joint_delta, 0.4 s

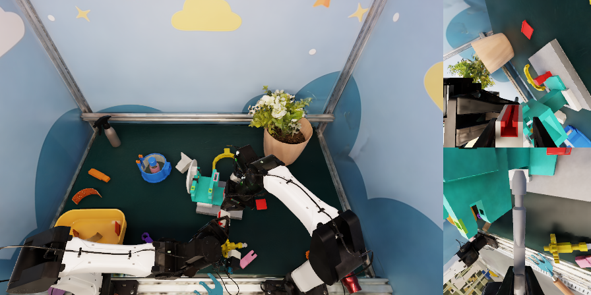R joints 29 88 73 -64 -34 39, 226 -79 166, -13 56 -82, -17 -83 -54, 13. L joints -82 86 49 2 -44 89, 172 -70 171, 77 -49 -41, -9 55 -83, 38. Camera -117 -63 898, 63 0 -77, 0 -100 0

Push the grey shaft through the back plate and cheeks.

R500500501500501500487 L500500501502500500462
